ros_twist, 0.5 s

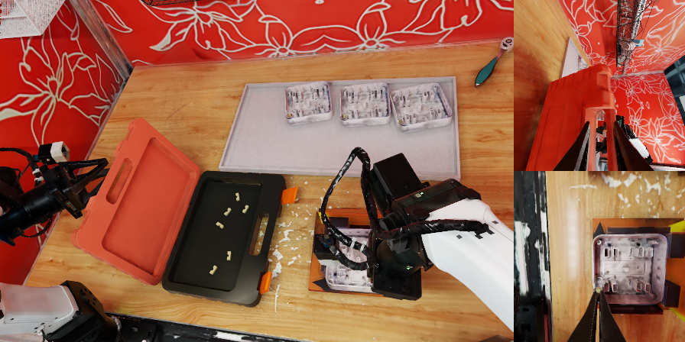R 144 -168 60, -1 34 -94, 100 1 0, 5. L 250 309 195, 70 -71 -13, -1 -19 98, 32. Camera -92 -191 705, 53 32 -79, 19 -95 -26

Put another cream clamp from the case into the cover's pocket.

right_twist: {linear: {x: 0.001, y: -0.001, z: -0.008}, angular: {x: 0.00, y: 0.00, z: 0.00}}
right_gripper: {position: 0.000}
left_twist: {linear: {x: 0.000, y: 0.000, z: 0.000}, angular: {x: 0.00, y: 0.00, z: 0.00}}
left_gripper: {position: 0.032}
